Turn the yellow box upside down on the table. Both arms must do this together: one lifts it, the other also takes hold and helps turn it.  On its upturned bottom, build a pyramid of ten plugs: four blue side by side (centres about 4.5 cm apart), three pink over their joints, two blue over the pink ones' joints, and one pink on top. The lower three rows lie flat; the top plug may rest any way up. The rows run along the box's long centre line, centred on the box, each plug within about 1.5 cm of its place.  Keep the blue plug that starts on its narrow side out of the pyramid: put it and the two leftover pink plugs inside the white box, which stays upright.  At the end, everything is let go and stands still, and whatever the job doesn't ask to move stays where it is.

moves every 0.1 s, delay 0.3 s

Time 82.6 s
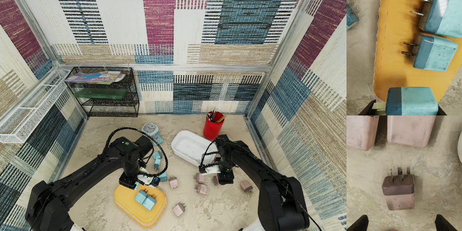C547 R562698332503600499500501600074 L460681319495600496463494407061

R499497498 L497499492502512497490
R499497497 L498500493502512497490
R499498497 L498498493503511497490
R499498497 L498496494503508496490
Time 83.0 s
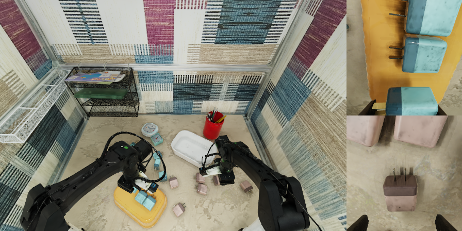C547 R562699332503600499494502600074 L459683317495600496454494411061

R499498497 L498494495503505496490
R499498497 L498492497503503497490
R500498498 L498493497502502497490
R500498498 L498493496502502497490
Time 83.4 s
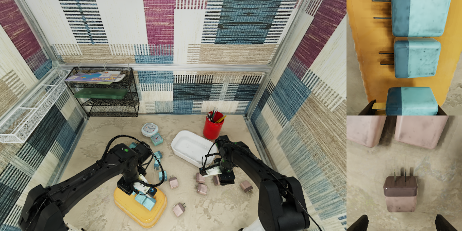C547 R562699332502600498493502600074 L459685316495600497447495415061

R501498498 L498493496502502497490
R501499498 L498494496501501498490
L499496497
L499500498
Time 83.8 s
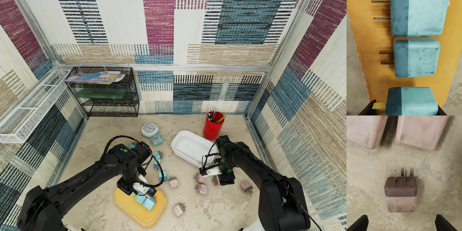C547 R562698332501600499493501600074 L459684316496600498446496416061

L500501498
L500501498
L500501498
hold
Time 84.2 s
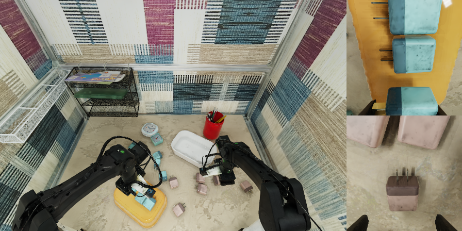C547 R562698331501600498493502600074 L459683316498600500445499417061

hold
hold
hold
hold
R498506500500499500491 L498507501
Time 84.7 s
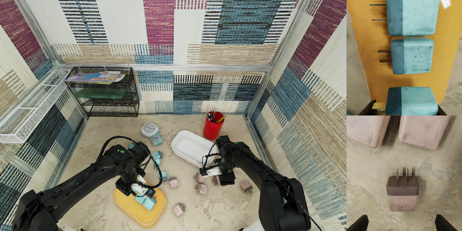C547 R562698331501600498493502600074 L459683315498600499445498417061

R497511501501498500491 L497514501
R497511502501498500495 L498513501
R496512505 L500512504
R496511507 L502510507503500498490
R496512506 L502511507502500498490
R497512506 L502510507
